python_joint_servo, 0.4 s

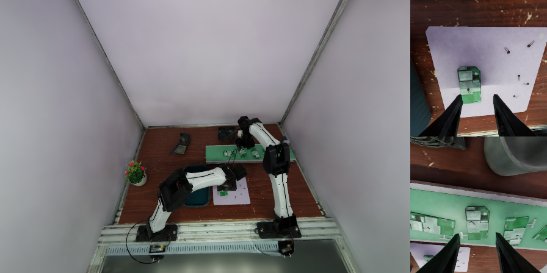R joints 12 136 124 -74 1 4, 462 -205 71, 2 0 -100, 14 -99 0, 55. L joints -62 119 89 -51 -9 -62, 216 -64 47, 18 -6 -98, -2 -100 6, 50. Camera -106 35 898, 64 1 -77, -2 -100 -3
right.servo_j([0.216, 2.372, 2.169, -1.287, 0.026, 0.071])
right.gripper.move(0.055)
left.servo_j([-1.089, 2.083, 1.559, -0.892, -0.152, -1.079])
left.gripper.move(0.050)

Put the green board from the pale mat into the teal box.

right.gripper.move(0.056)
left.servo_j([-1.091, 2.096, 1.547, -0.908, -0.168, -1.100])
